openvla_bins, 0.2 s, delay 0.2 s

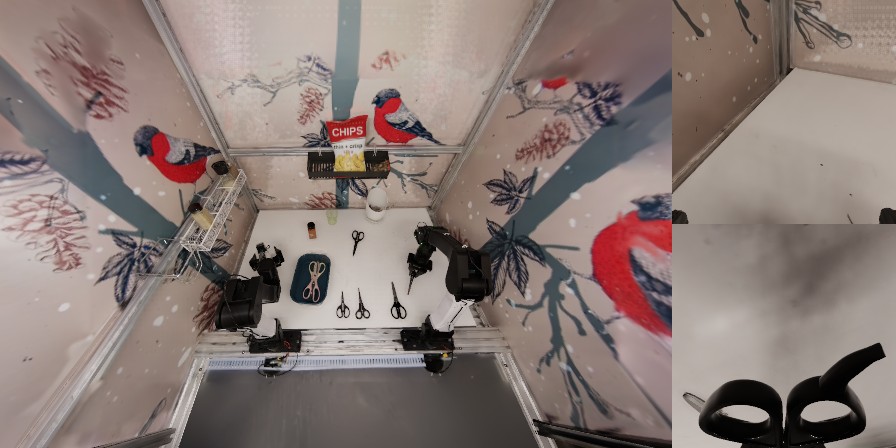R 361 235 877, -12 82 55, 90 33 -29, 20. L -338 136 899, -44 -54 72, 90 -32 30, 86. Camera 894, -1 -64 -77

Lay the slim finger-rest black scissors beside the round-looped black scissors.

126 129 128 129 125 126 0 128 128 128 128 128 128 255
